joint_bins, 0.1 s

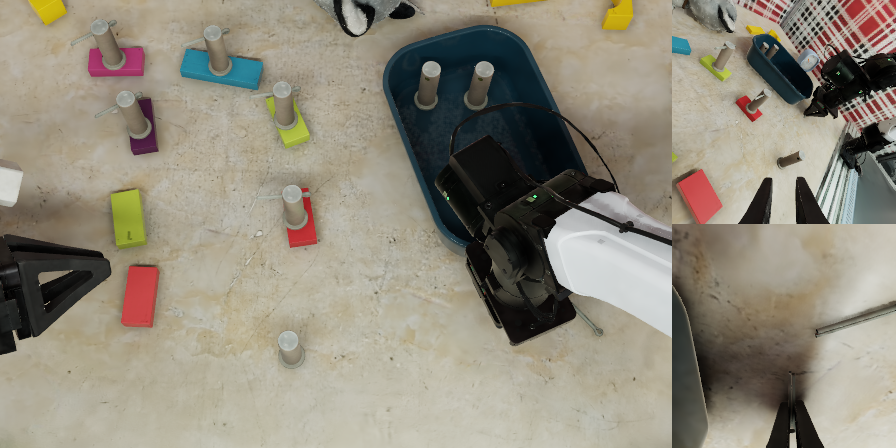R joints 33 97 52 -46 5 99, 235 -172 14, 4 -8 -100, -92 -39 0, 3. L joints 18 65 34 -46 71 32, 224 209 166, 37 -87 -32, -59 -49 64, 15. Camera -2 0 853, 36 0 -93, 0 -100 0

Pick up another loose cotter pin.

128 122 132 121 128 114 0 128 128 128 128 128 128 42
